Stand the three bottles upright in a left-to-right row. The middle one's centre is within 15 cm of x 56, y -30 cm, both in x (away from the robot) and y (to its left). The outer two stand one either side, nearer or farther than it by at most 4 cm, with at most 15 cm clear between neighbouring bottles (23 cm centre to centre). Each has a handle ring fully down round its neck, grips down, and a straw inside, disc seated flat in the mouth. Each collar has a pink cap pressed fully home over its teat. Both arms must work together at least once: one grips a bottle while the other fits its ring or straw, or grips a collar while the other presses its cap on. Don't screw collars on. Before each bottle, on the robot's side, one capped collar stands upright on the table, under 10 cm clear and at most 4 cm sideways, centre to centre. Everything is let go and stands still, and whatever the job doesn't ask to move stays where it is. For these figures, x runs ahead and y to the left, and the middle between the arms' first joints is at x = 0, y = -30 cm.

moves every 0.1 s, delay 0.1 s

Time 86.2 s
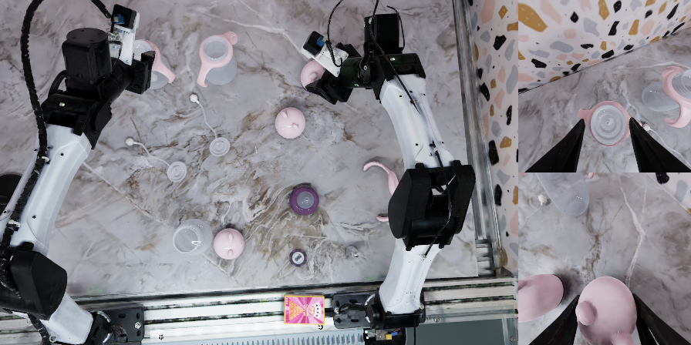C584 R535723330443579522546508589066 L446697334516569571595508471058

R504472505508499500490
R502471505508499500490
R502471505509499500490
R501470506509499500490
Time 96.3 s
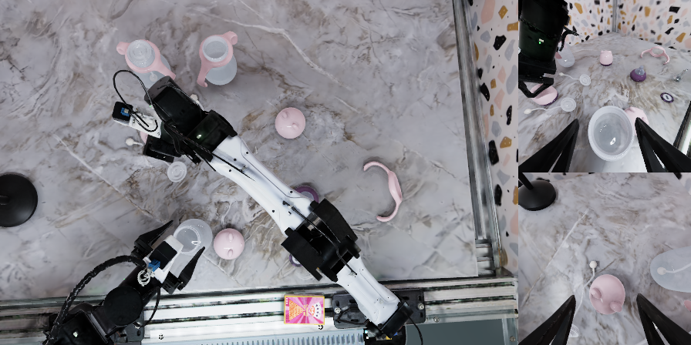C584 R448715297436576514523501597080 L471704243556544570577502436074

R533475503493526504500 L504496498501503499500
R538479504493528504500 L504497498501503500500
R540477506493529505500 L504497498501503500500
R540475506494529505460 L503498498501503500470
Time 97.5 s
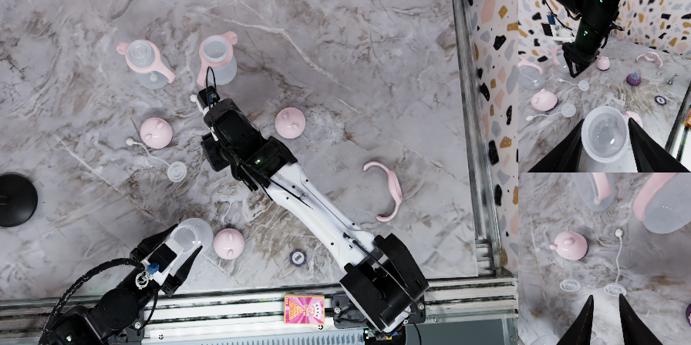C584 R481714293455584531583526550033 L473697243560542569575502434055

R549487495491529501500 L497503499498499502490
R550488495491529500500
R551490493491529500500 L499498501
R552491492491528499500 L499497501
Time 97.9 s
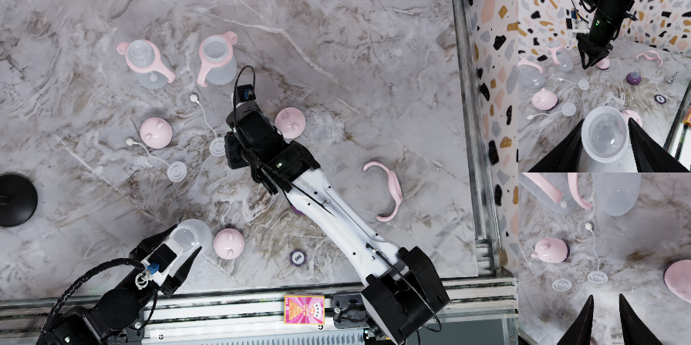C584 R494713293463587533593530523033 L472697242559544568575502434055

R552492490491528499500 L500496501
R553492490490528499500 L500496501
R553492489490528499500 L501495501
R553492488490528498500 L501497501
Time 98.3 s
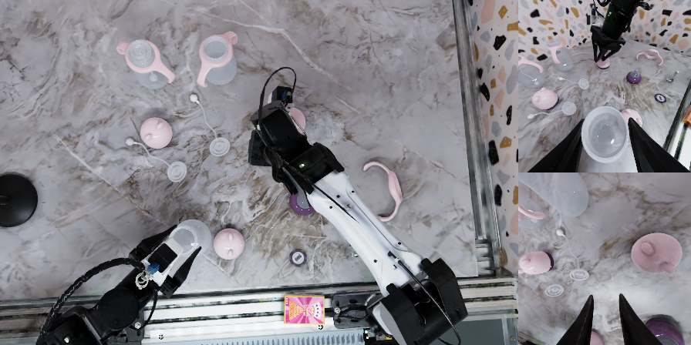C584 R507712292472590533595531494033 L472697242559544568575502434055

R554493487490528498500 L501498501
R554493485490527498500
R554494485490527498500
R554494484490527497500
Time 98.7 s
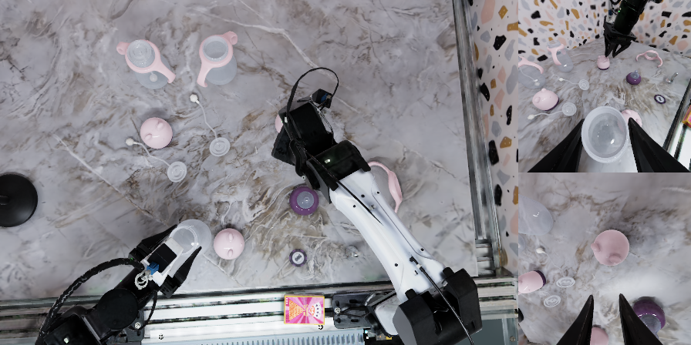C584 R521712291481594529589529466033 L472697242559544568575502434055

R553494483490527497500
R552493483490527497500
R552491484490527498500
R551489485491527498500
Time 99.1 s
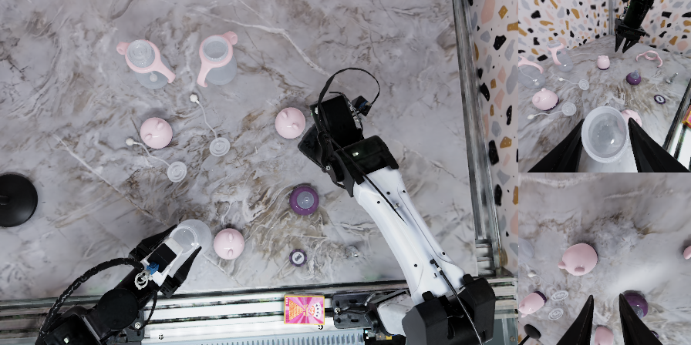C584 R535712290488596524577524441033 L472697242559544568575502434055

R550486486492526498500
R548489486491526498500
R548492487490525497500
R545493487490524497500
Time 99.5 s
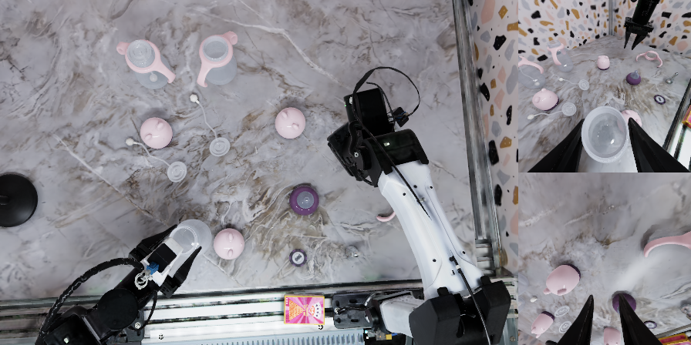C584 R550712289494598517558517420033 L472697242559544568575502434055

R541494486490522497500
R535496486491519497500
R531498486491517497500
R526499488491515497500
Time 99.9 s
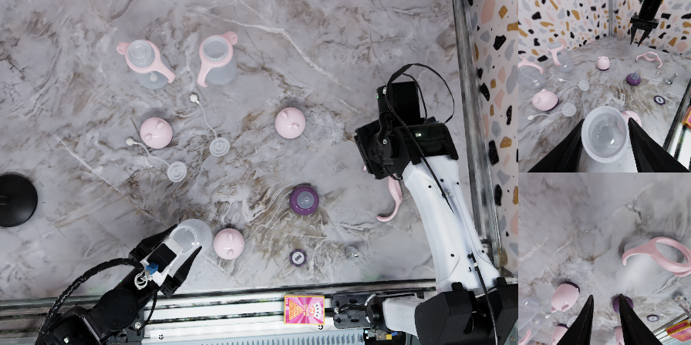C584 R561710288496599511538512408033 L472696242559543568575502434055

R523500490492513497500
R517500491494509497500
R513501491495506497500
R509502489495503497500
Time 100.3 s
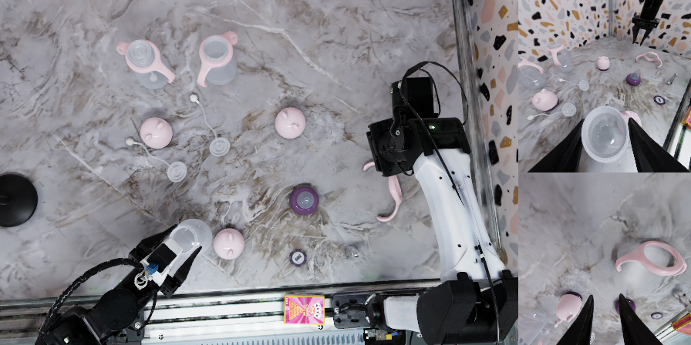C584 R566711288497600508527508404033 L472696242559543568575502434055

R508504488495502497500
R508503488495501497500
R508505486495501497500
R508507485494501497500
R508508485494501497500
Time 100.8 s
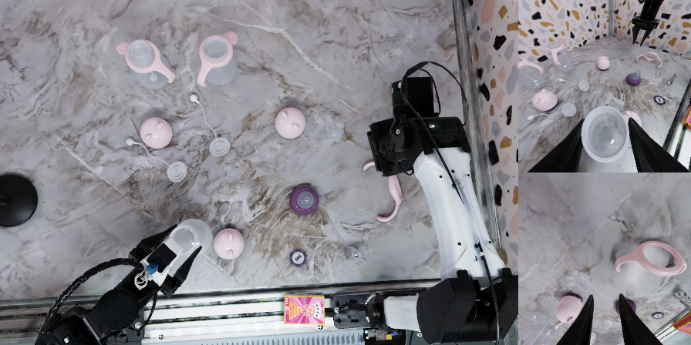C584 R566712288497600507526507404033 L472696242559543568575502434055

R508508486494501497500
R508509486494501497500
R508509486494501497500
R508508487495501497500
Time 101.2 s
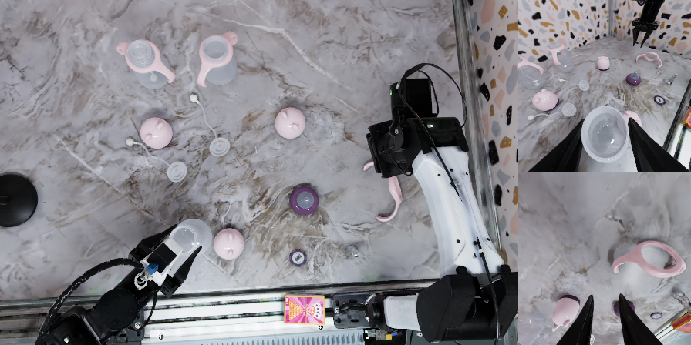C584 R566714287497600505526505404033 L472696242559543568575502434055

R508505488496501497500
R508504489496501497500
R508503489496501497500
R508502489496501497500
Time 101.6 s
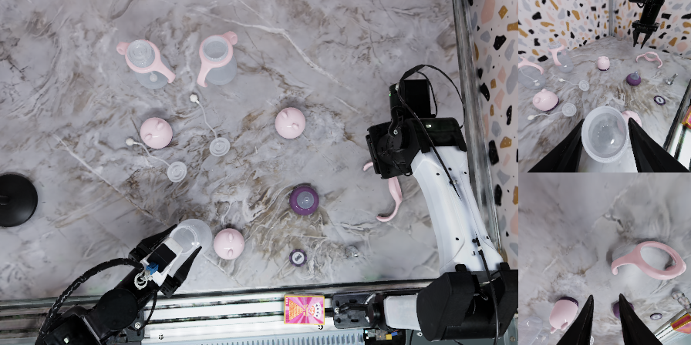C584 R566715287497600504526504404033 L472696243559543568575502434055

R507502489496501497500
R506502490497501497500
R504501492498500498500
R503499494
R502497497
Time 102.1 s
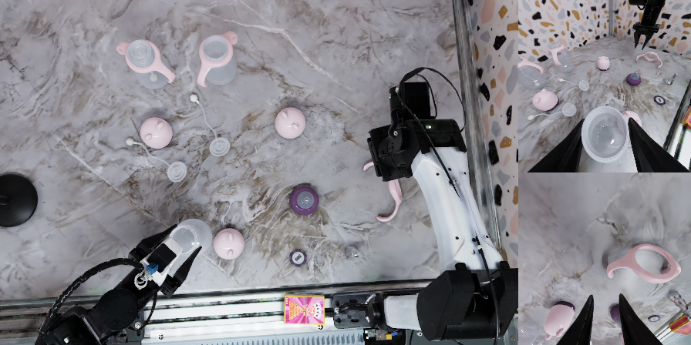C584 R568716285500600501525501403033 L472696243559543568575502434055

R500496499
R499496499
R499496500
R499496501
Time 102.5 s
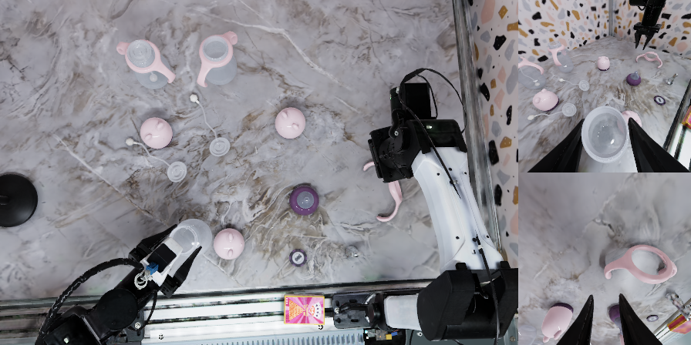C584 R568716284500600500525500403033 L472696243559543568575502434055

R499497501
R499497501
R499498501
hold
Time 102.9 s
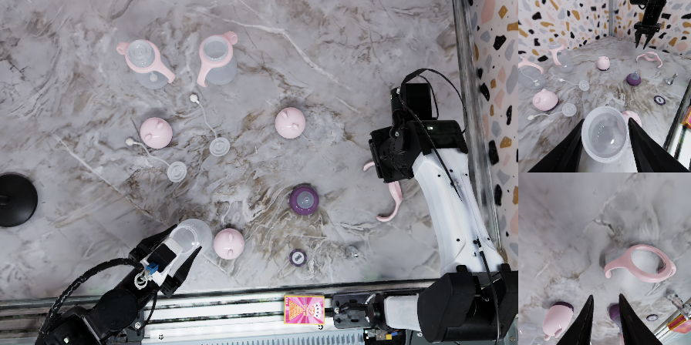C584 R568716284500600501525501403033 L472696243559543568575502434055

hold
hold
R501511505501501500500 L505490509502502499490
R502523508503501499500 L511479518503505497490
R502532507502502499500 L514472529504505497490
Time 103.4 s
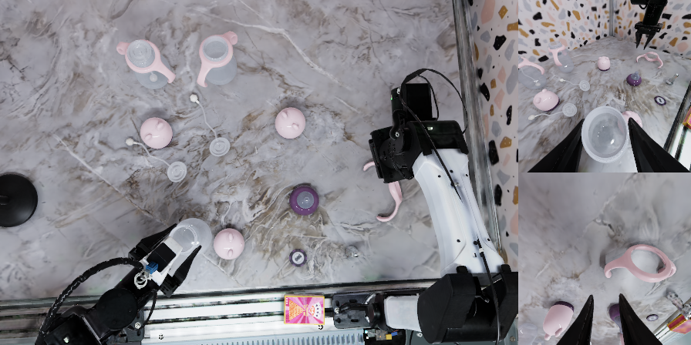C584 R568716284500600501525501403033 L472696244558543569576502435055

R502536505 L517468534504505496490
R502534506500502499500 L519470535505505496490
R502534505 L519473536504505496490
R502531503498501500500 L519477538504505497490
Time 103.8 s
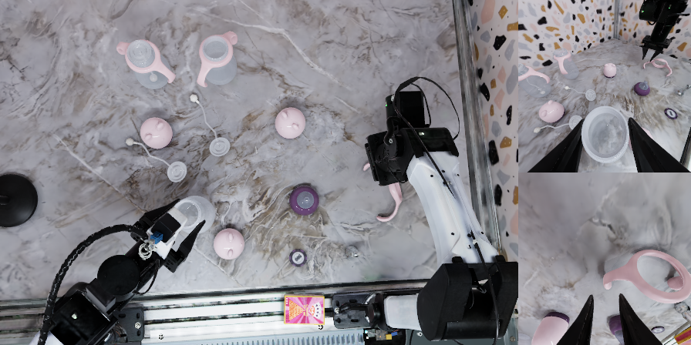C584 R569724284500600502525502403033 L475691256557544570577502436055

R502529499497501500500 L519479539504504498490
R502522500497501500500 L520482539504503498490
R501516500 L521484539503503498490
R501512501 L521487540503502497490
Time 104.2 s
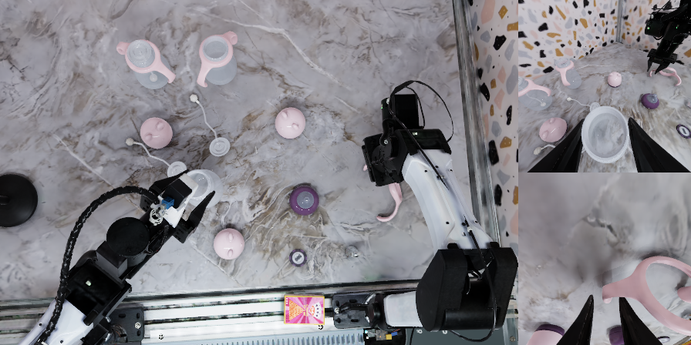C584 R569729283500600501525501403033 L480688269557543570577502436055

R501511500 L520488540503501498490
R501511499 L521491539503501498490
R501511499 L522492539502500498490
R501510499498501500473 L522494540
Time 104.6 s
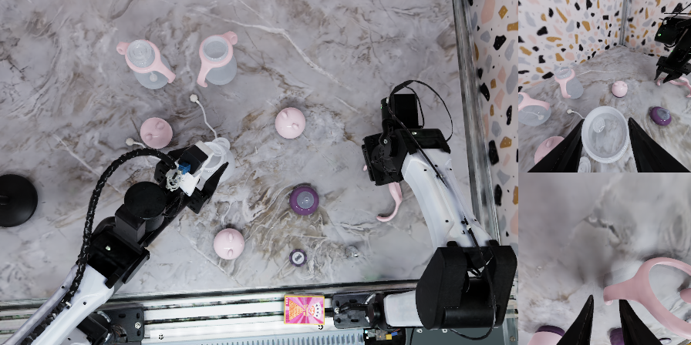C584 R569730284500600501525501403033 L486688282556543571578502437055

R501507499499501500473 L521496540502500498490
R501503499500501500487 L521498540501499499490
L521499539
R501488499 L521503538500498500490
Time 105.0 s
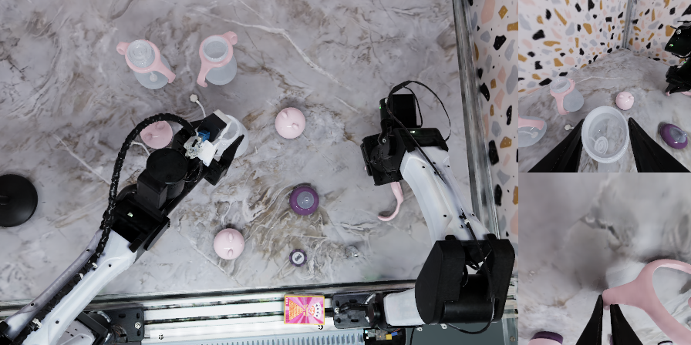C584 R569732284500600500525499403010 L493688295555543572579502438055

R501474499 L520508536498498501490
R500474499 L520511536497498501490
R500476502 L520512535497498501490
R499480502 L521513534496498501490
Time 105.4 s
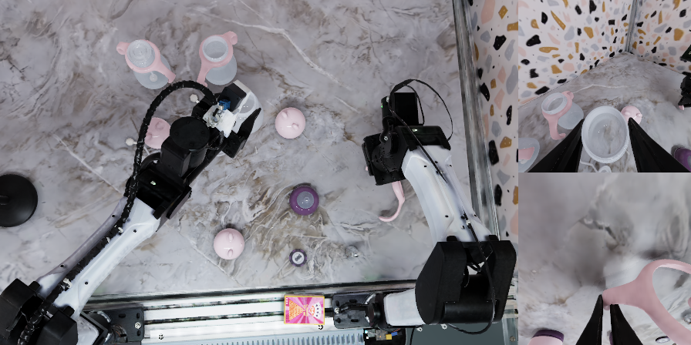C584 R569730283501600498524498403010 L500689308554542573579502439055

R499483502 L521514534496497502490
R499483503 L522515534496497502490
R499483504 L522517533496497502490
R499485504 L521519532495497502490
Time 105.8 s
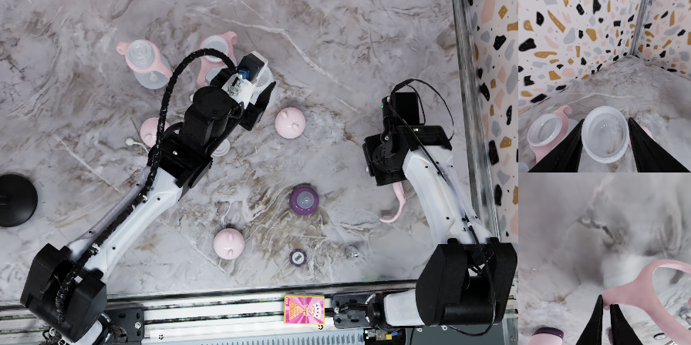C584 R569728283501600498524498403010 L507690320552542575581502442055

R499490503 L522520530495498502490
R499497500 L523519527495499503490
L523518523495499503490
L521518518495500502490
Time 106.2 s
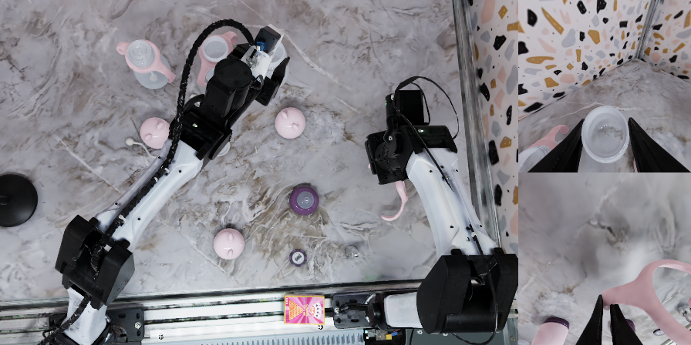C584 R569725284500600500523500403010 L514692333550541576583502445055

L518518514495500502490
L515518511495501502490
L514517510496501502490
L512518507496501502490
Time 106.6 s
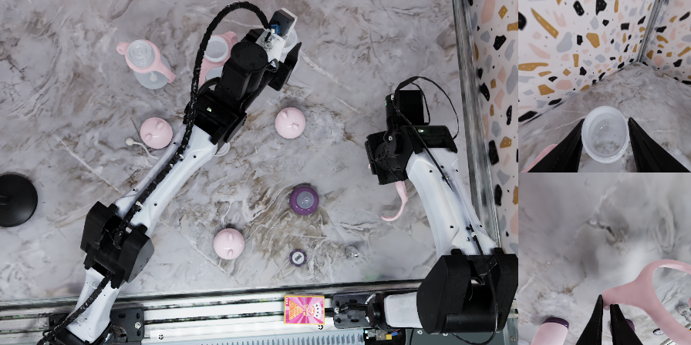C584 R569725284500600500523500403010 L519692339550541577583502445055

L510519504497501502490
L508519501497501501490
L507517499498501500490
L507517498
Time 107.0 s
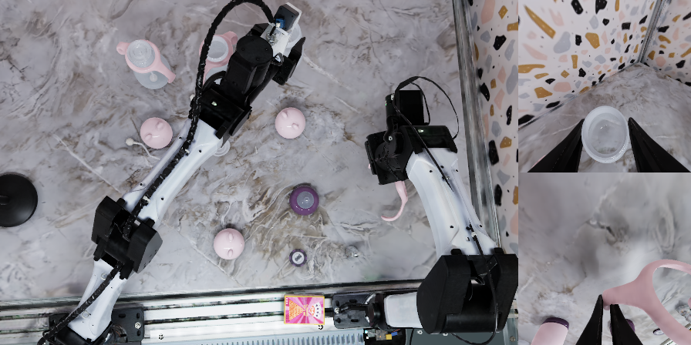C584 R569725284500600500523500403010 L521694342549541577584502445055

L506517498
L506520497
L505524497497501501490
L505527496496501502490
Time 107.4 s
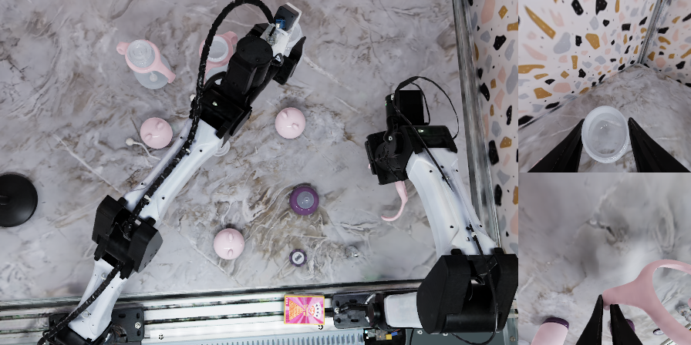C584 R569725284500600500523500403010 L521694342550540577584502445055

L505526496496501502490
L505525496496501502490
L505524496496501502490
L505523496497501502490
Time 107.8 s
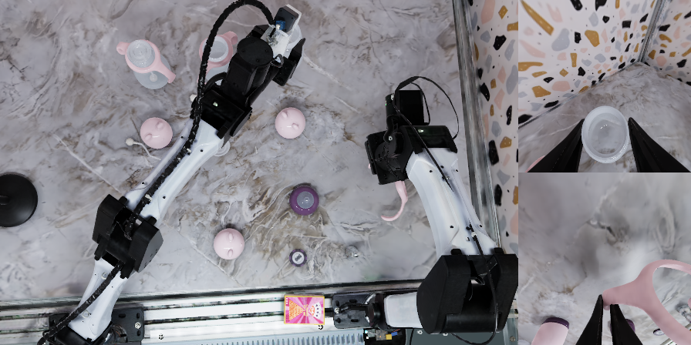C584 R569725284500600501523500403010 L521696342550540577584502445055

L505522496497501502490
L504522496497501502490
L504522496497501502490
L504520496497501502490
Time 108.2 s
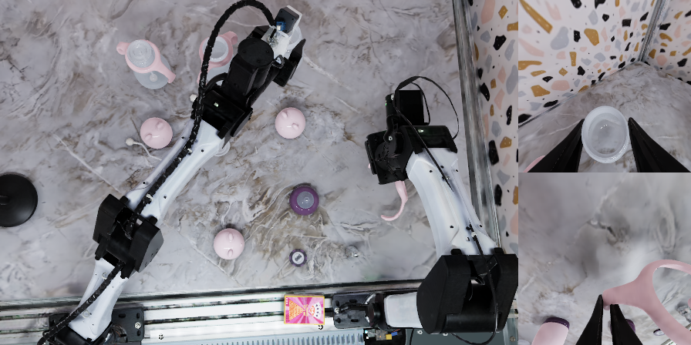C584 R569725284500600501523501403010 L521697342549541577584502445055

L503514497
L501505499
hold
L499496501
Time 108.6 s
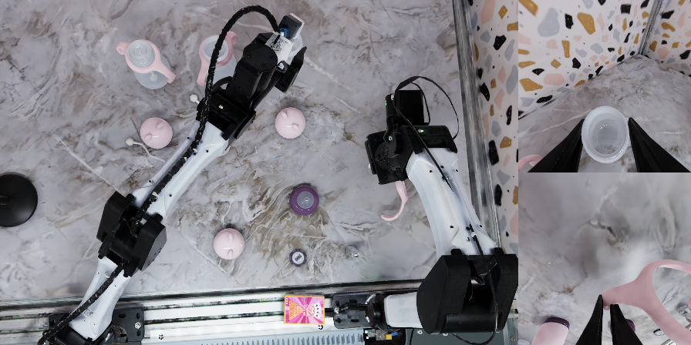C584 R569725284500600501523501403010 L522702341549544575583502444055

L499496501
L499496501
L499496501
L499496501
L499496501
L500496500
L500496500
L500497500
L500496500500500499516
L500496500500500499516
L500497500500500499512
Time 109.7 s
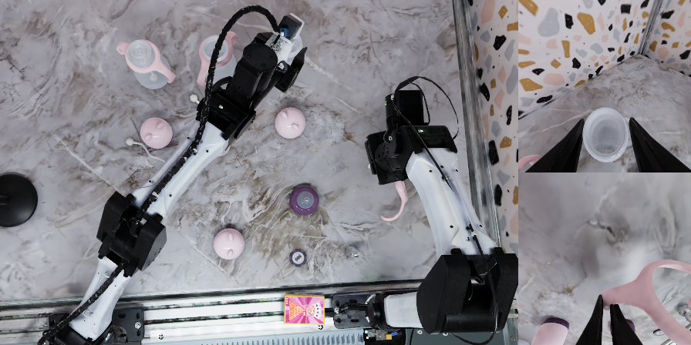C584 R569725284500600500523500403010 L522702341549544575583502444064

L500497500
L500497500
L500497500
L498482497502500498500
L496467494504500497500
L494454491506500496500
L494449491507500496500
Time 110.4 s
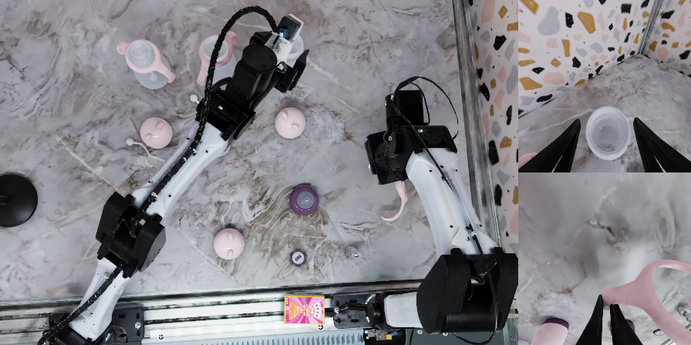C584 R569725284500600500523500403010 L522702340549544575583502445070

R496497509505496496491 L492450486506501496500
R492493518511492493491 L489459480504502499500
R485488522515487490491 L485476477501507504500
R480483523517485489491 L484485479499511509500
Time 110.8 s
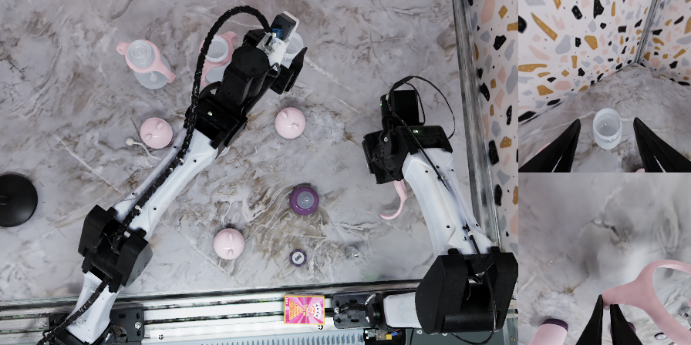C584 R568726285504600503527502404010 L519690336551540576583501444070

R477476525519483489491 L480487483500517513500
R476470527521482488491 L471489488499520517500
R475468528521482488491 L460495488498522520500
R473469527521481488491 L457499485498523521500
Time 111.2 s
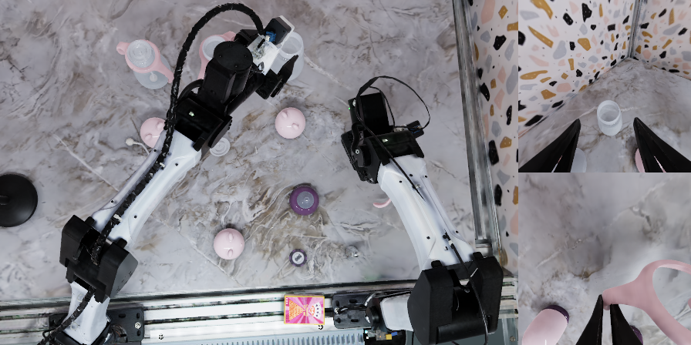C584 R559723290512598518544511411010 L514687332556546569574509433070

R473469527521481488491 L459500478498524520493
R472468528522481488491 L462500472498525520493
R471467529522482488491 L465503466497525519495
R470467529522482489491 L466509463495524519500
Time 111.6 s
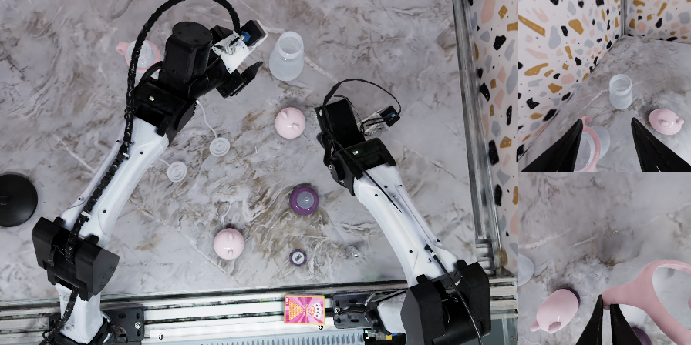C584 R548718295517592535563517424010 L500689330558558557558520421063

R480471524518487492491 L476508469495518514500
R478470525518487492491 L476511466495518514500
R475469526519485491491 L473512463495520515500
R468468528521483490491 L468512457495522517500
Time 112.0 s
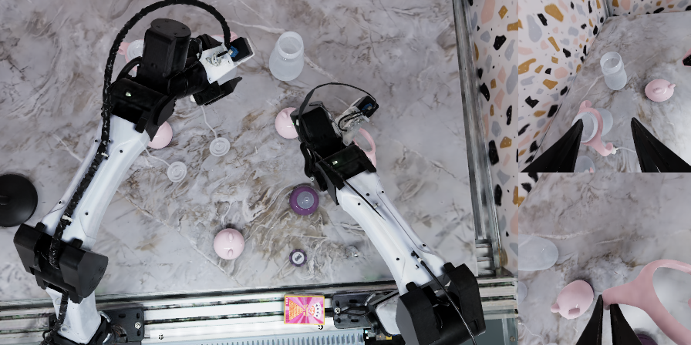C584 R540714300518585549575520437010 L492692324557568546541526412063

R461467530522481490491 L464511456495523518500
R462469531523481489491 L465513453494523518500
R462470532522481489491 L468515451494523518500
R462472531522481489491 L470518449493523519500
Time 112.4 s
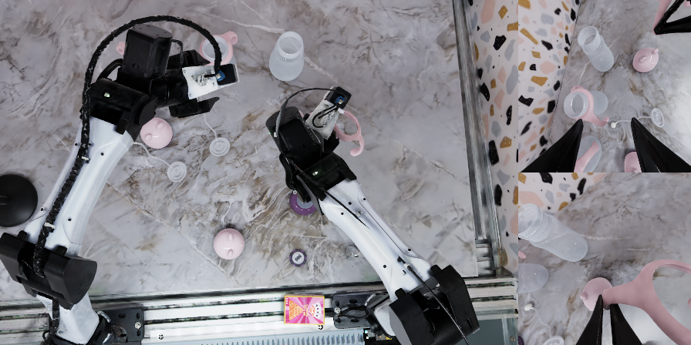C584 R529709305515575565588521456010 L482695315551578535520529406063

R461471530522481489491 L470518449493523519500
R460470529523482489491 L468518450493522519500
R460471528523482489491 L466518450493522520500
R463473526521483490491 L466518451493521520500
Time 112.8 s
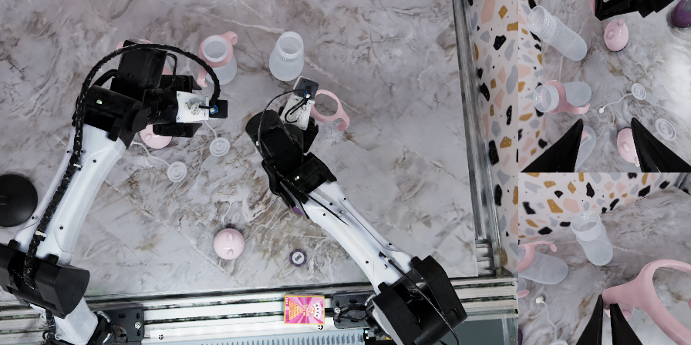C584 R518706311508562578596516477010 L475700304543587523495527404063

R466474524520484491491 L468517451494521519500
R471475521518486493491 L470517452493519518500
R473476518516488494491 L473515454493518517500
R476478515515489496491 L478512460494516515500
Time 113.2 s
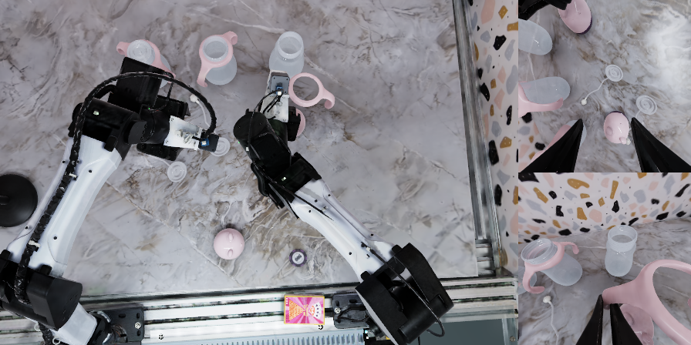C584 R509704316501552586600507495010 L467705294531594513474522406063

R478480514514490497491 L480511462493514513500
R482483512512492498491 L483510465493513512500
R486487509509493499491 L486509465493512511500
R490491506507495500491 L487508467493511510500
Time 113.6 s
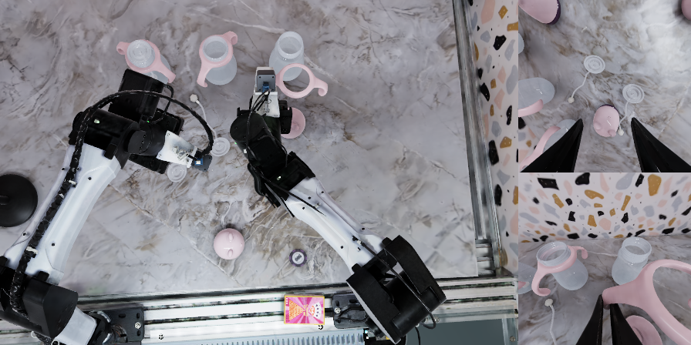C584 R505703319497545589600502502010 L462709288522597509462518409063

R493493504505496501491 L488507468493510509500
R494494504504496502491 L489506471493509508500
R494494505504497502491 L490506472493508508500
R494495505503497502491 L492508474492507507500
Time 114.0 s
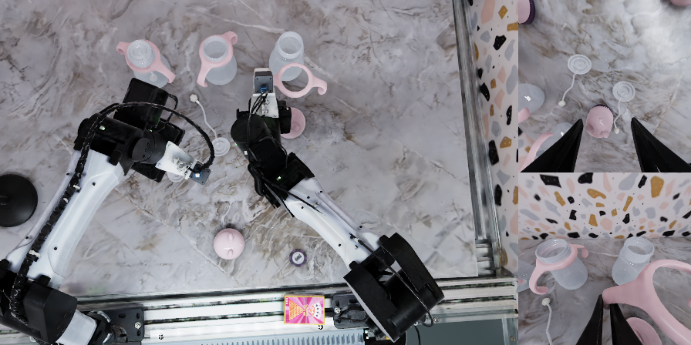C584 R505704319497545589600499504010 L460711284516598507454514412063

R495496505503497502491 L493510475491506507500
R495494505503497502491 L493510478491505506500
R494492504504497503491 L494512479491504505500
R494491505504497503491 L494515478490503504500
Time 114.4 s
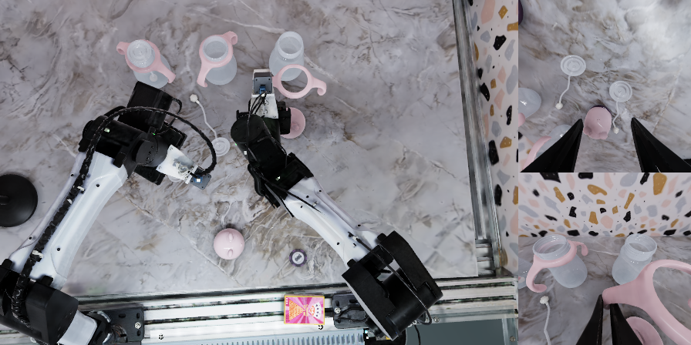C584 R505706318496546589600499505010 L460712283513599507450512414063

R494490505504497503491 L494517478490503504500
R493489505504497503491 L495518479490502504500
R494489505504498503491 L496518480490502504500
R495490505504498503491 L496516481490502504500
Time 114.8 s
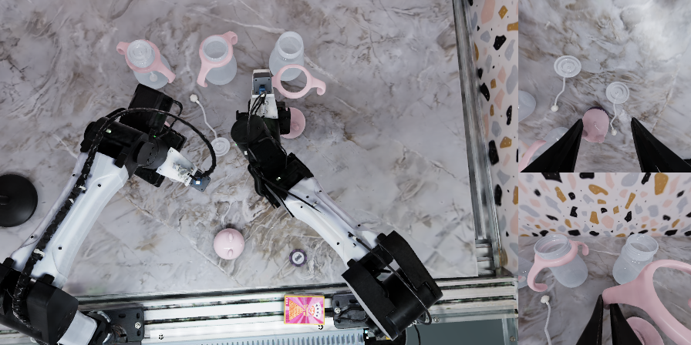C584 R504706318495545589600499506010 L460714282512599505450511414063

R496492504503499502491 L496516481490502504500
R497494503 L495515482490502504500
R498497502 L495514482490502504500
R499498501 L495513482491502504500
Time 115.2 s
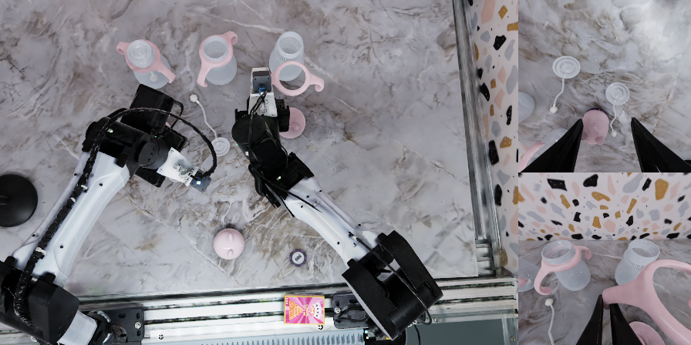C584 R504704319493543590600500507010 L460715282512599504450510414063

R499498501 L495513482491502504500
R499498501 L496511483491502503500
R499498501 L496507486493502503500
R499498501 L497503491496501501500
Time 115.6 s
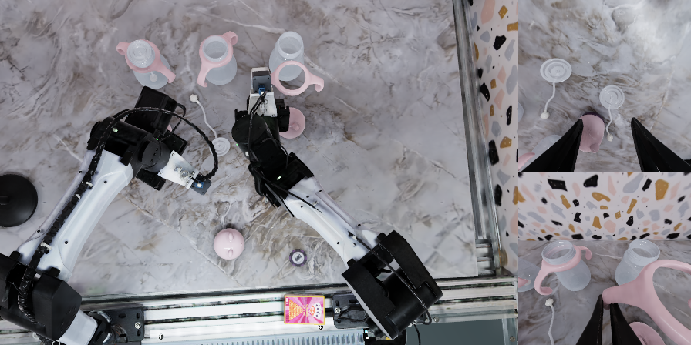C584 R503704319493543590600501507010 L459717279510599499449504414063

L499500495
L500499498
L501498500
L501498501
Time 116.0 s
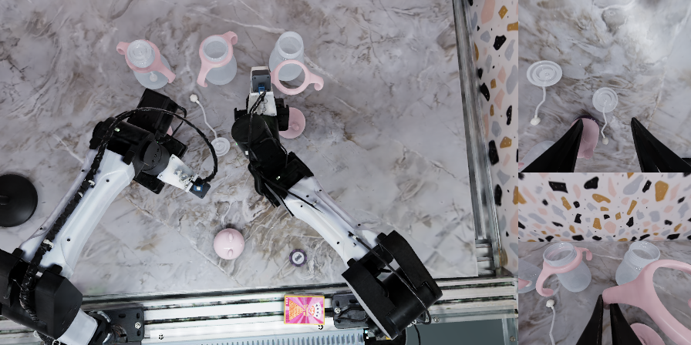C584 R503703320493542590600501507010 L458719277509600496448501415063

L501497501
L501498501
L501498501
L501498501
L501498501
L501498501
L501498501
R499497514500499500491 L505507503501503498500
R496493528501499500491 L508517506502507496500
R497494539 L508524505501507496500
R501498540 L507529504500506497500
R501503533500499498491 L506529503499504498500
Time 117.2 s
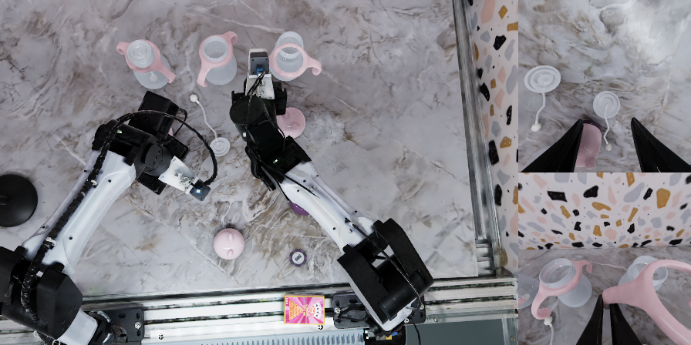C584 R502701329494540591600502506010 L459722277511599496444503417063

R500505528 L505530502
R498507520500498499491 L504527500498501500500
R498508516 L503524498
R500515507499498499491 L502518499
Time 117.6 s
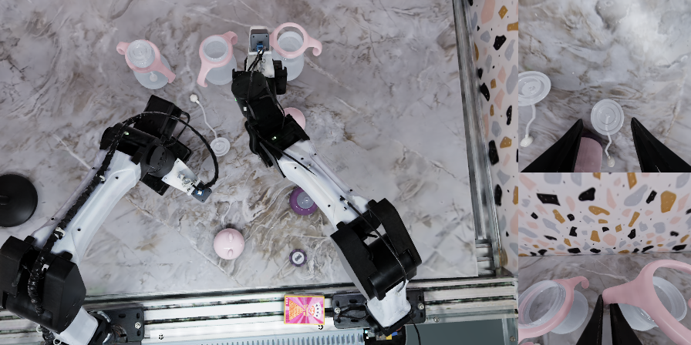C584 R502702338494540592600502505010 L460728277512599495442503418063

R501520502498499499491 L502514499
R501518499 L502511501
R500516499 L502510501
R501516499 L501510499
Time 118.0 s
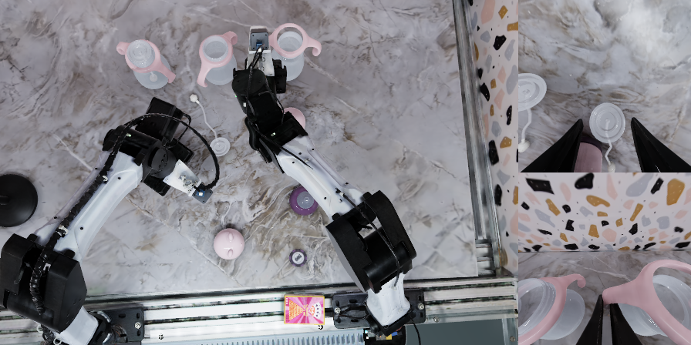C584 R503706340495542591600500505010 L460730277512599496442504419063

R501517498 L501510499
R501518498 L501509498
R501517498 L501506499
R501515499 L501502500499500500481
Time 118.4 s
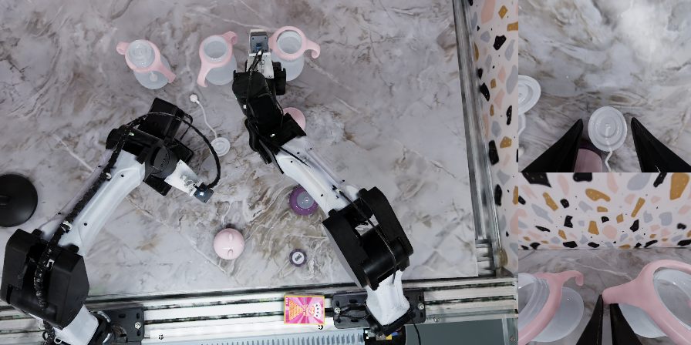C584 R503710340495542591600500505010 L460732276512599494442502419063

R501514498 L500500500499500500481
R501515498 L500499501500500500490
R502516497499499500491
R501513497 L500494501
